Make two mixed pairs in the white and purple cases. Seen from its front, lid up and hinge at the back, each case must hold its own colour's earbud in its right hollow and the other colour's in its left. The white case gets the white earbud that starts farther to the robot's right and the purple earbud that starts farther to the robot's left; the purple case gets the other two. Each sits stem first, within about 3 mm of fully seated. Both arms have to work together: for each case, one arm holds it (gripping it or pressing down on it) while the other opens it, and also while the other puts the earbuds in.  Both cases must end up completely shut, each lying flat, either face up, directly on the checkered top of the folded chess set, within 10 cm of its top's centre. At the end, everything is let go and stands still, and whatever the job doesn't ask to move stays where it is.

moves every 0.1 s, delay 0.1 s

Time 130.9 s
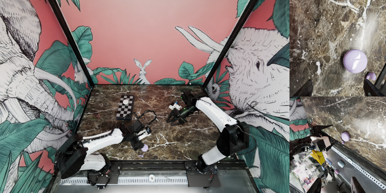C551 R533666334429564473568573495044 L489706316533594509542494409073

R495498512505499497500 L509499494505493499500
R495500511504499497500 L507498498505493499500
R496501510504499497500 L506498500506494499500
R497501510504499497500 L505499501506495499500
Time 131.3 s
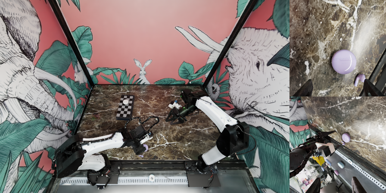C551 R532664335429565474568573496045 L492706311532594510544495411073

R497502510503499497500 L505498501506495499500
R496501510504499497500 L505498502506495499500
R496501510504499498500 L506497502506496498500
R496502509504499498500 L505497504505496498500
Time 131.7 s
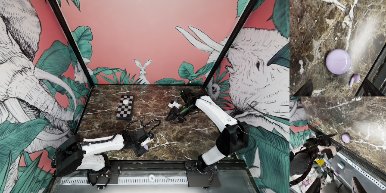C551 R532664336429566474569572497045 L492707308532594511546495411073

R497502510503499498500 L504497506505497498500
R497502510503499498500 L503497508505497498500
R497502509504499498500 L503497508506498499500
R497503508503499498500 L503497508506498499500
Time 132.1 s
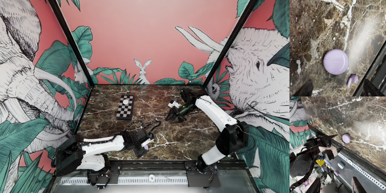C551 R532664336430566474569572497045 L493707307532594511547495412073

R498503508503499498500 L502497508506498499500
R498503508503499498500 L502497507505498499500
R498503506503500499500 L501498505503499499500
R499501504 L501499503
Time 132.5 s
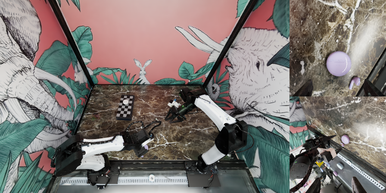C551 R531664337431567474570571498045 L493707309532594515548498412073

R499500503
hold
hold
hold
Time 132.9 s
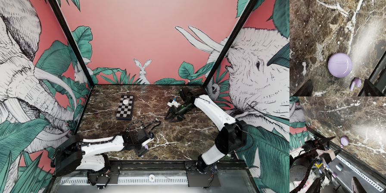C551 R531665338431568476570571499045 L494706309532593517548499412073

hold
hold
L504509500500501500500
L507515500500503500500
L508517501
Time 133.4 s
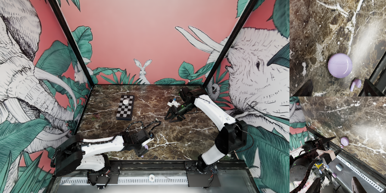C551 R531665338431568476570571499045 L494706309533593517548499412073

L508517501500503500500
L509514501
L508513500
L507510500
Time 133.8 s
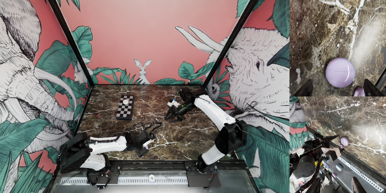C551 R531665338431568476570571499045 L495712310532593517548499412073

L506509499
L505509499
L503511498
L502512498
